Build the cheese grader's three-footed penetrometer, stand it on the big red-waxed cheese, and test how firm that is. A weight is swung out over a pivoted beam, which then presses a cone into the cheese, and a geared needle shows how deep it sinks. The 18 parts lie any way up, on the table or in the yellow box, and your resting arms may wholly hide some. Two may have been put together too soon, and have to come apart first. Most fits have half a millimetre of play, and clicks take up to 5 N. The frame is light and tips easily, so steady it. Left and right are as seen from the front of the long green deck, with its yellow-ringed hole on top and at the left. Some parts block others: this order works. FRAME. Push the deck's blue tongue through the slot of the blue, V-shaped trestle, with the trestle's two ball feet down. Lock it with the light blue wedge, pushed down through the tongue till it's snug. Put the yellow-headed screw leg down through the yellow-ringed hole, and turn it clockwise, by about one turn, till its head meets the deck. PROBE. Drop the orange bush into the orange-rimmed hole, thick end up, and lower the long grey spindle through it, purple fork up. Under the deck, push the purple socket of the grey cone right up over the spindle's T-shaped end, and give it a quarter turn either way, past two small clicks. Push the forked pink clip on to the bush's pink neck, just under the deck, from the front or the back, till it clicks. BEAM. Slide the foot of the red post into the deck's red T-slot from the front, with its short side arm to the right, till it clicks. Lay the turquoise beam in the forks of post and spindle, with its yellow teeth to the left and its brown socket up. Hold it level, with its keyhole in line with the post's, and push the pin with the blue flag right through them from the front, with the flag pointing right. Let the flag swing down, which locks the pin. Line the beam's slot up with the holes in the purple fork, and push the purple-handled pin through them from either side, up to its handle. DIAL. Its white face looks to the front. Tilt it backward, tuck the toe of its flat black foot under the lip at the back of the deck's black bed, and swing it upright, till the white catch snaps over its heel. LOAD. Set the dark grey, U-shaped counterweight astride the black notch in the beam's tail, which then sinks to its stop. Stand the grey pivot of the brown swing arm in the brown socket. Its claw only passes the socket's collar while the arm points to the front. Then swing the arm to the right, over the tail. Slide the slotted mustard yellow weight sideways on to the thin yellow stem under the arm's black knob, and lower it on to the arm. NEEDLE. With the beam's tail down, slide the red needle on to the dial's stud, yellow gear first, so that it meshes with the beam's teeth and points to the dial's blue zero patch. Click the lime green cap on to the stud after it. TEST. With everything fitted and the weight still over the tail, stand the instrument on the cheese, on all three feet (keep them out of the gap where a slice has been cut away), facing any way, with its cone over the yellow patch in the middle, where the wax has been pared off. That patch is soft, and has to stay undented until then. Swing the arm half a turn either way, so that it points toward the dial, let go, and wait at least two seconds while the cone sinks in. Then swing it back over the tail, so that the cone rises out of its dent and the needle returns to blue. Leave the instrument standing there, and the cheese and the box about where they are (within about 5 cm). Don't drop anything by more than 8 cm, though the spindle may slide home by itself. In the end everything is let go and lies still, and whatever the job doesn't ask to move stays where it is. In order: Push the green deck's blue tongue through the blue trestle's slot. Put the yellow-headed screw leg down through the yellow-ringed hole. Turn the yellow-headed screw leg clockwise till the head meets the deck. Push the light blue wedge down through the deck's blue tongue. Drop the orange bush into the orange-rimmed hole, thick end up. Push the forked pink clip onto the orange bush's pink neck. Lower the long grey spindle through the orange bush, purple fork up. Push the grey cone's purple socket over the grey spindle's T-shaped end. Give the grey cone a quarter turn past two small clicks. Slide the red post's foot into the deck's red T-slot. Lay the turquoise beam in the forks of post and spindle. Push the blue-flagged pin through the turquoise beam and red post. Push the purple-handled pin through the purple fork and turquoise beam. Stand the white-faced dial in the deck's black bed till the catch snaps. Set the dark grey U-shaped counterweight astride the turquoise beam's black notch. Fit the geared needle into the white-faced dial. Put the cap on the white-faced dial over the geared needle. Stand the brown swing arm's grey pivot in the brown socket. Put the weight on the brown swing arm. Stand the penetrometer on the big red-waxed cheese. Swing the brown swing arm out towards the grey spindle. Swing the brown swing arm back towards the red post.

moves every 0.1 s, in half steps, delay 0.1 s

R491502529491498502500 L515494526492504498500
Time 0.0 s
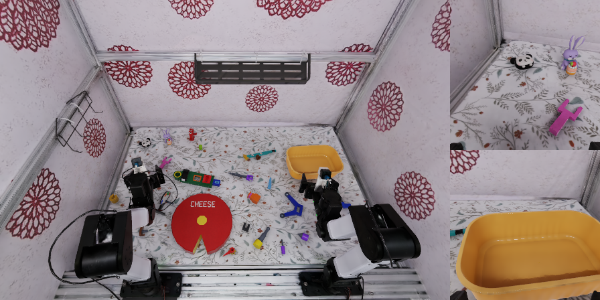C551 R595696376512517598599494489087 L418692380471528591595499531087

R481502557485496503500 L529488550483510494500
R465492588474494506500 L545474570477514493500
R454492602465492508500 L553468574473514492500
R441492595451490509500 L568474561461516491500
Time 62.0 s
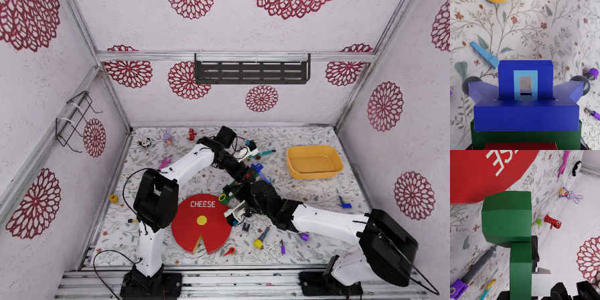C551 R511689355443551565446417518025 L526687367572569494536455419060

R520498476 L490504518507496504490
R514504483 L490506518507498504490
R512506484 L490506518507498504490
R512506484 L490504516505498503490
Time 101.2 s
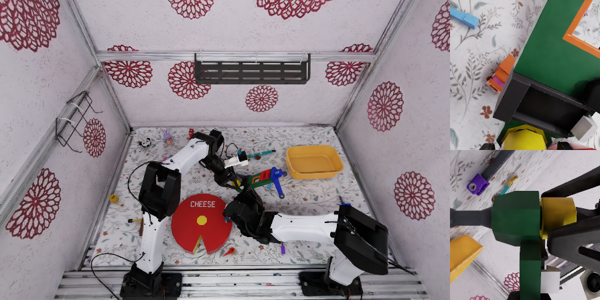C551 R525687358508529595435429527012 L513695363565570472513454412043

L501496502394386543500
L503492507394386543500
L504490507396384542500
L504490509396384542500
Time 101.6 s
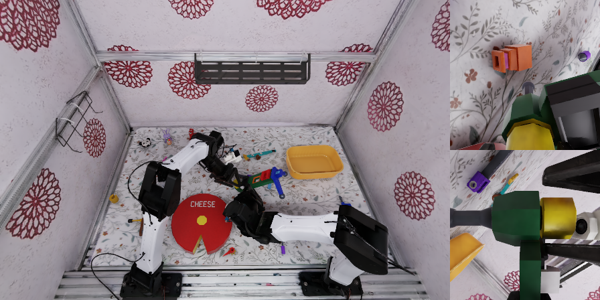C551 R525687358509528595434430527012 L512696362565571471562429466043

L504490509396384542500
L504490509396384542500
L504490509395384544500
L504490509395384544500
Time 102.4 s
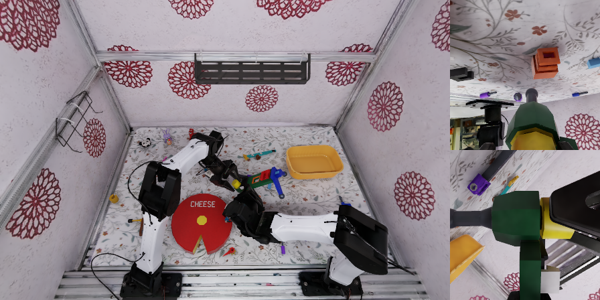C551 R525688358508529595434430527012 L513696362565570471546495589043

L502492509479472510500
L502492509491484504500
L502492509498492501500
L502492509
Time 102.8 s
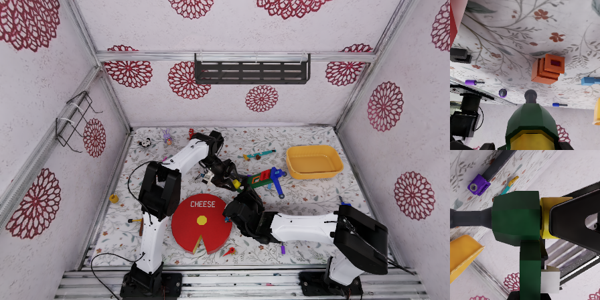C551 R525688358508529595434430527012 L513696362565570471530511595043

L501492506
L501492506
L501492506504500499476
L501492506504500499476
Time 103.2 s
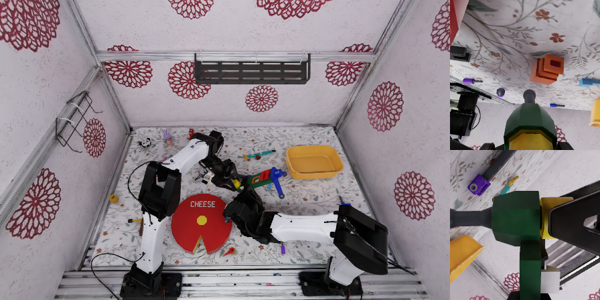C551 R525688358508529595434430527012 L513696363565570471528512595038

L501492504504500499486
L500494502502500500491
L500494502502500500491
L500494502502500499491
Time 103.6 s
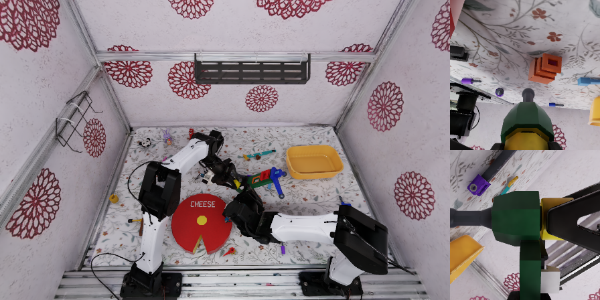C551 R525687358508529595434429527012 L513696363566570472528512595029

L501494502
L502496500
L501496502
L501496502
L502496500513512495490
L502498500525522491490
L502498500543542483490
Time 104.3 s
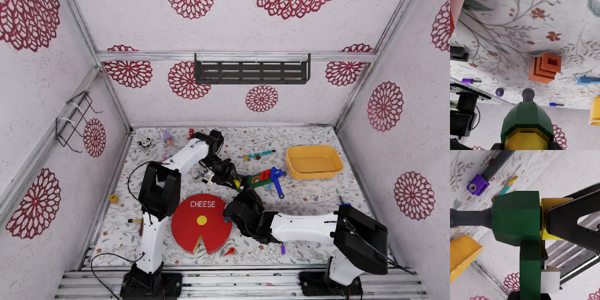C551 R525687358508529595435429527012 L513695363565570472530510595029

L502498500556556478490
L502498499575578470490
L502498499591594464490
L502500499602606460490
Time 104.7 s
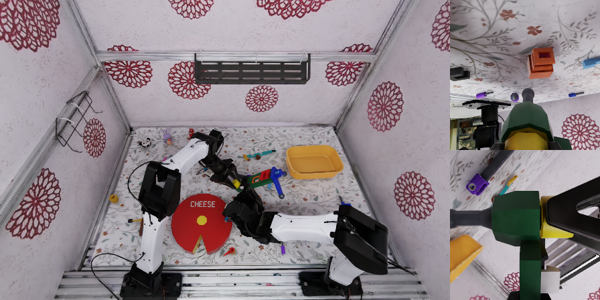C551 R525687358508529595435429527012 L513696363566570472553483583029

L502500499608612457490
L504500499611616456490
L505500497613618456490
L505500497613618454490
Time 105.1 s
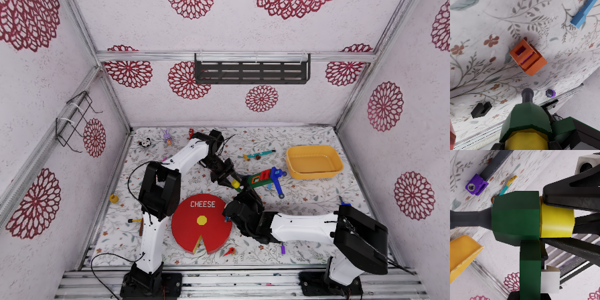C551 R525687358508529596435429527012 L513696363565570472576442530029

L505500497613618454490
R502504499 L503500497613618454490
R502504499 L505500497613620454490
R502504499 L500500500500500500490
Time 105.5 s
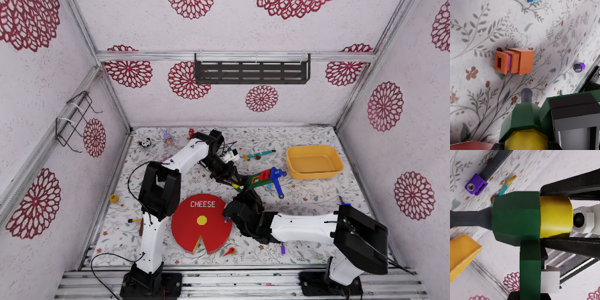C551 R524687358508528596435429526012 L513696364566570473561429464029

R502504500 L500500500500500500490
R503504503 L500500500493494503490
R505502503
R505502503 L502498499510512494490
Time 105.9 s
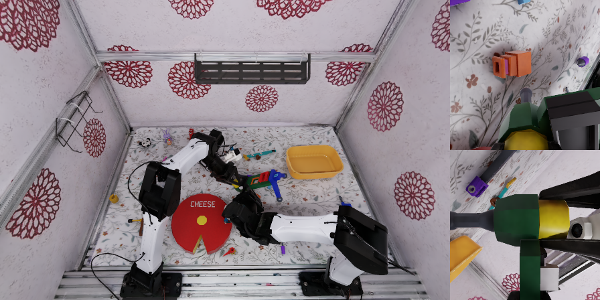C551 R524687357507529596434430526012 L513696364566571473558430459029

R506502501 L502500499518520492490
R504502501 L502498499525528489490
R504502501 L504498499528532486490
R504502501 L502498499532536485490
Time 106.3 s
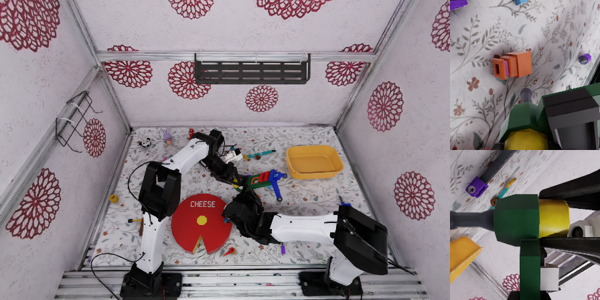C551 R524687357507529595434429526012 L513696364565571473555431453029

R504502501 L500500500500500500490
R504502501 L500500500500500500490
R504502501
R504500499
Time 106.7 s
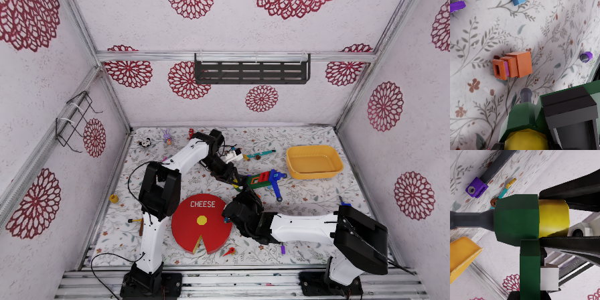C551 R524687357507529595434429526012 L513696364565571473554432451029

R504500499
R500500500 L499500498500502498514
R496498501 L496498499500502498514
R494498499 L497500497500502498511
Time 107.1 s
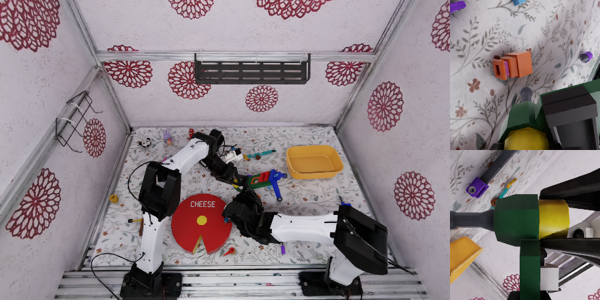C551 R524688358508529595434430527012 L513696364565571474554432451036

R486494497 L499500498
R482490498503498505490
R482488498504496507490
R482486498504496507490
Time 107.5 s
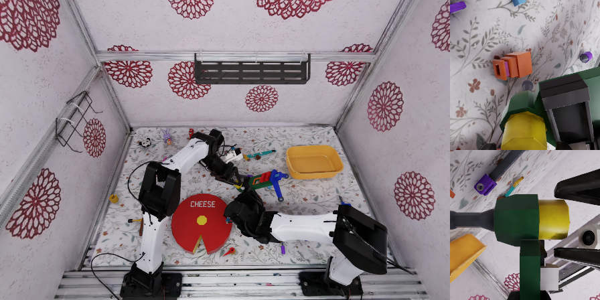C551 R526689358509531595433432529012 L513696364565571474554432451041

R480486497504496507490
R482488498504498507490
R486488499503498505490
R488490499
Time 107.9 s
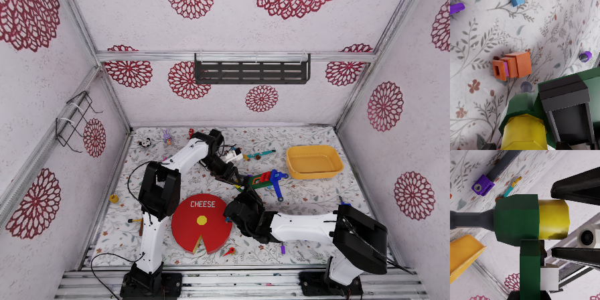C551 R525688358509530595434431528012 L513696364566571474553432450041

R488490499
R492494498
R496496499
hold
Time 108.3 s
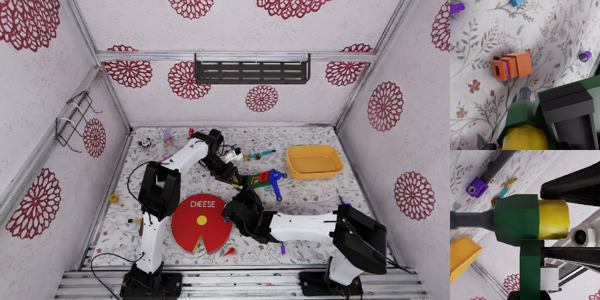C551 R524687358508529595435429527012 L513695364566571474553432450041

hold
R500500500 L496494501
R498500500 L493488504498502500500
L482476508
L475468513
R504502499 L470468514500500502500
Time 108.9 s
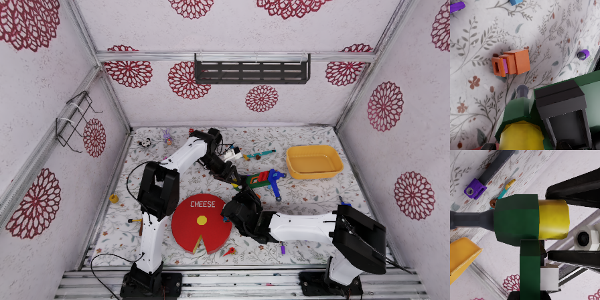C551 R523687358507529595435429527012 L511693365566570473553432450041

R504502499 L467472511
R504502499 L455472500507498504500
R504502499 L441470490518498504500
R504502499 L411460477532498505500
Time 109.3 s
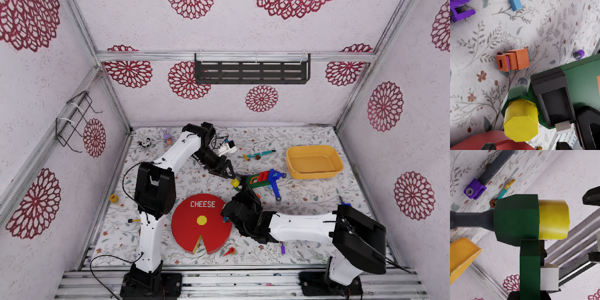C551 R523687358507529595435429527012 L506688366567570476553432449041

R504502499 L390444479548498507500
R504502499 L384440485555498509500
R504504499 L387446490557500513500
R477496528502494509490 L409466495546502515500
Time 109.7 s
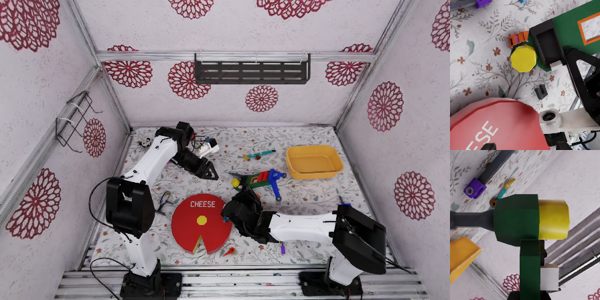C551 R523687358507529595435429527012 L489677360567574493555443439041

R449490554506490518490 L425482497537502517500
R410492588511480533490 L452502503521504515500
R381490614514470546490 L474510506511504513500
R364490625517460557490 L489514510504502509500
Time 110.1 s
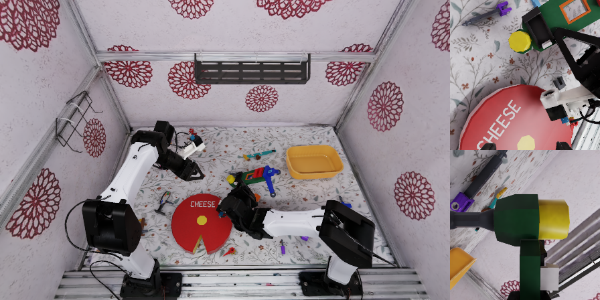C551 R517689365504528596438426524012 L478671358564576506557458430041

R354484626518452564490 L494516509501500506500
R348480625519446568490 L494514509501500506500
R344474622519444570490 L494514509501500506500
R345472618518442572490 L496512509
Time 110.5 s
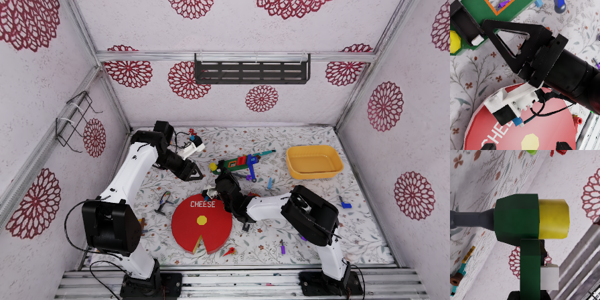C551 R500696385484523596453413514012 L477671359563577507557459429041

R347474612514440573490 L498510510
R357478602510442570490 L498508508
R366480592509444566490 L501508506
R390484569508450555490 L501506504
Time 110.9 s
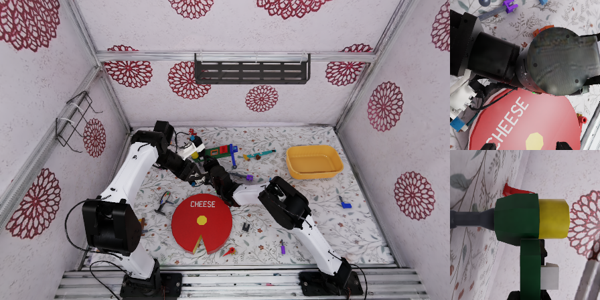C551 R480702405461514591477403505012 L477672359562578507558461429041

R410486551508456547490
R442490521506466534490
R462496506505474524490
R479504495505480515490
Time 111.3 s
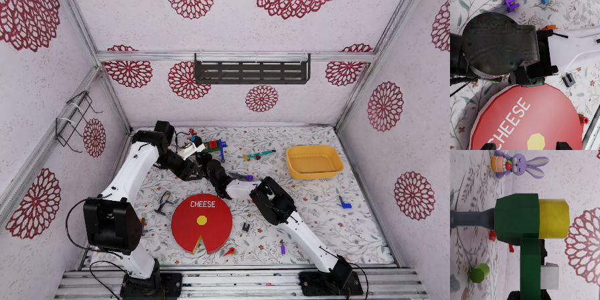C551 R469705414448505585494400502012 L477673360561579507558461429041

R483512494506482512490
R485512494506484510490
R485510494504484507490
R487508495503484505490
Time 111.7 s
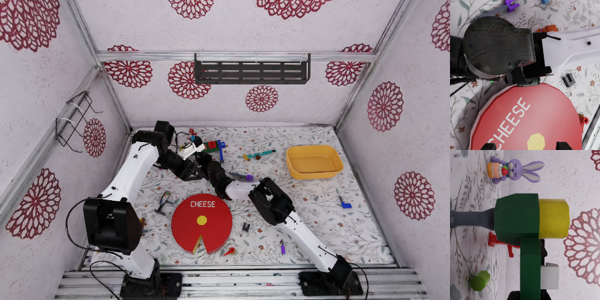C551 R468705414447502585498400501012 L477673360561579507558461429041

R487508493501486504490
R487508493501486504490
R487508493501486504490
R489508495501486504490
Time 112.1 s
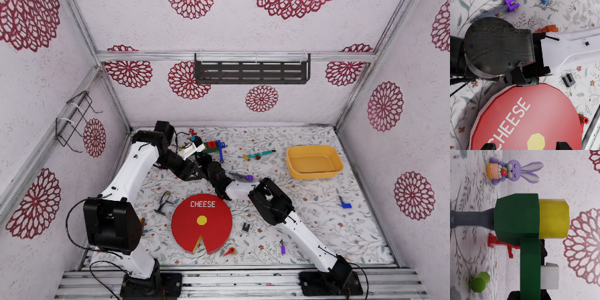C551 R468705414446501584499400500012 L477673360561579507558461429041

R489506493500488502490
R491506494500490500490
R493506494498494500490
R497506497
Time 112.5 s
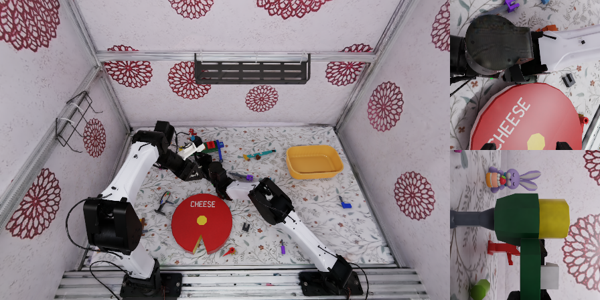C551 R466706414442499581500400499012 L477673360561579507558461429041

R500506500
R500506500
R502506500
R502504500
R500506500
R500504500
R502504500
R502504500
R502504500
R502504500
R500504500
R500504500
R502504500
R502504500
R500502502500500500526
R498498501500500500526
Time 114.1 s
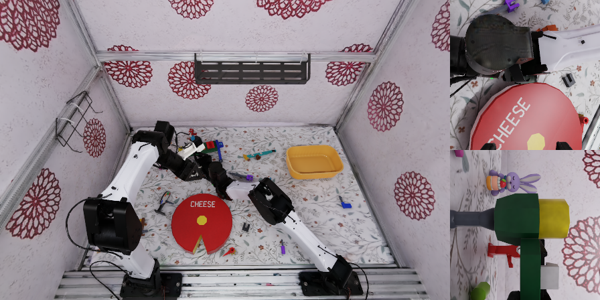C551 R466706414441499581501400499014 L477673360561579507558461429041

R498496501500500500520
R498492501
R498490501
R498488501
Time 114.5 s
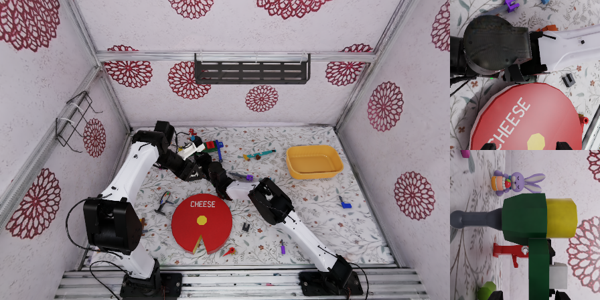C551 R466707414441501581501400502036 L477673360561579507558461429041

R498486501
R498488501
R498490501
R498494500
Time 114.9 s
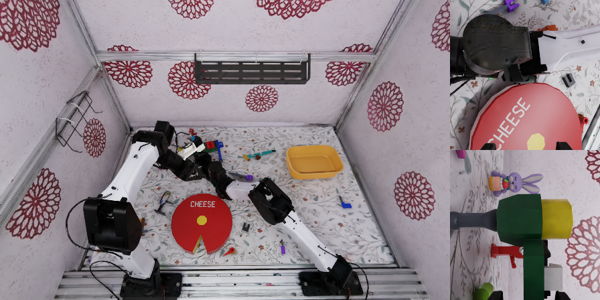C551 R466706414441500581501400501036 L477673360562578507558461429041

hold
hold
hold
hold
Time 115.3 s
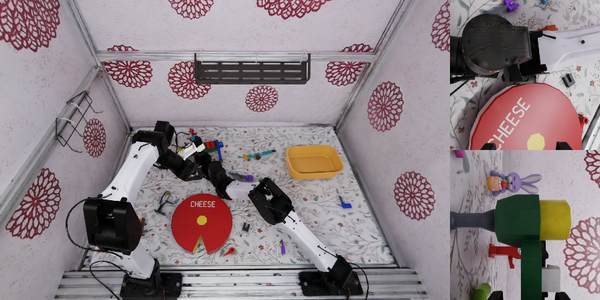C551 R466706414441500581500400500036 L477673360562578507558461429041

hold
hold
hold
hold
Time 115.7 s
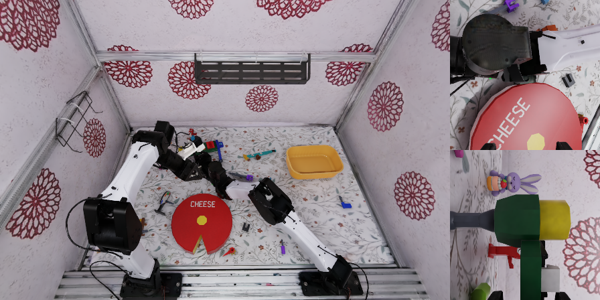C551 R466705414441500581500400500036 L477673360562578507558461429041

hold
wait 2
R509502488
R520502474
R527488465
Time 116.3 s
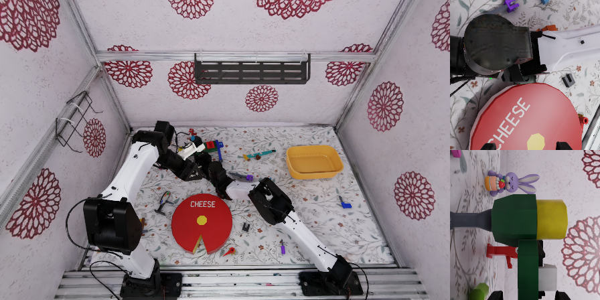C551 R466707414441500581500400500036 L477673360562578507558461429041

R527452463
R517430461
R517416463
R528420467489504510500
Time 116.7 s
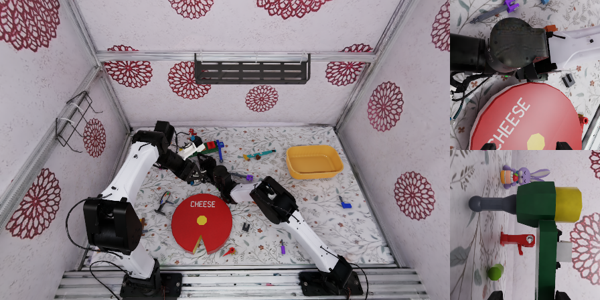C551 R471708409441503581498400502036 L477673360562578507558461429041

R541430475477506517500
R561446477457512525500
R575466478442518530500
R594484477426526534500
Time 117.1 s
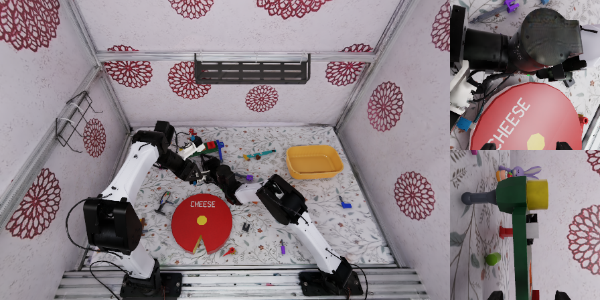C551 R477703403442510581503401514036 L477673360562578507558461429041

R609492480417534538500
R619502480411544539500
R623510475409550540500
R621518466409554538500
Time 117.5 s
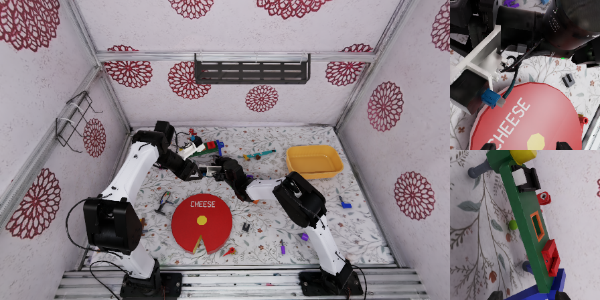C551 R490702400450531581523415547036 L477673360562578507558461429041

R623528459409558536500
R623532457412564535500
R624532453412568533500
R625530447417572532500
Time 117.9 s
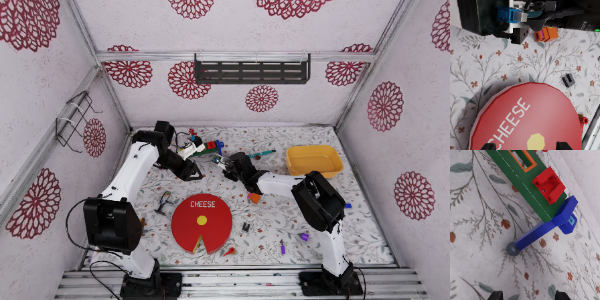C551 R506704398463555575552444565036 L477673360562578507558461429041

R621524446419574530500
R617510447425578530500
R613500448430582529500
R612496444435586524500
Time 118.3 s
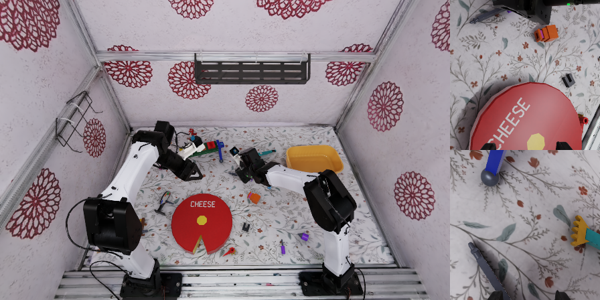C551 R523710393479577561579477556036 L477673360562578507558461429041

R611496439435588522500
R605496438441586517500
R600496439445582514500
R590498441451574507500
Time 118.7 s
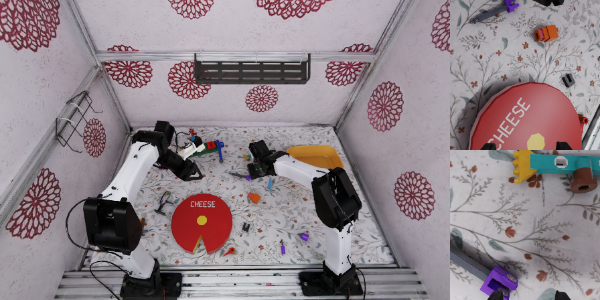C551 R538711390491590544597498523036 L477673360562578507558461429041

R579502442454566504500
R568506446459558501500
R564512447461552499500
R548514452470536497500
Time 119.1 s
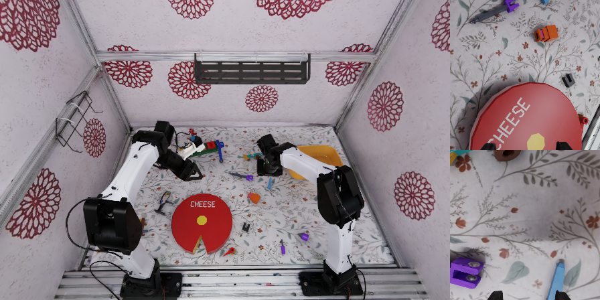C551 R548710387498595530600504492036 L477673360562578507558461429041

R534508459478522497500
R520500466484512496500
R515498471486508497500
R515498473488506497500
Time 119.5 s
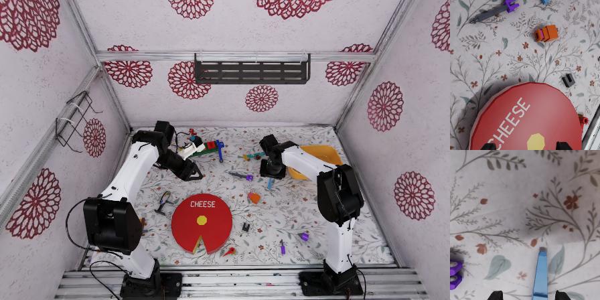C551 R551712385501597524598504482036 L477673360562578507558461429041

R514498476488504497500
R513498480491504496500
R511496486495502497500
R508496494
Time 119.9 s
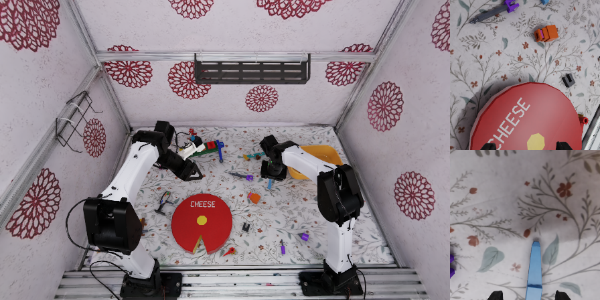C551 R552712382502598520598502480036 L477673360562578507558461429041

R505496497
R502496500
R500496500
R500496502
R500496502
R502496500
R500496500
R502496500
R500496500
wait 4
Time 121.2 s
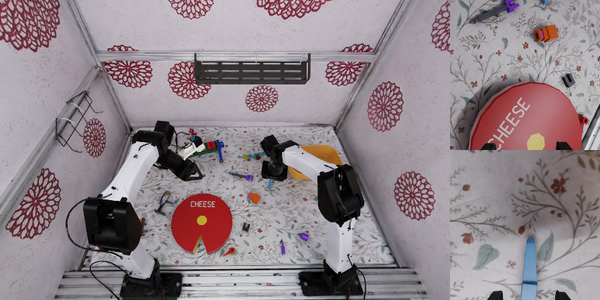C551 R553712382503598519598501479036 L477673360562578507558461429041

hold
hold
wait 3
R501516504
R503532507500502500500
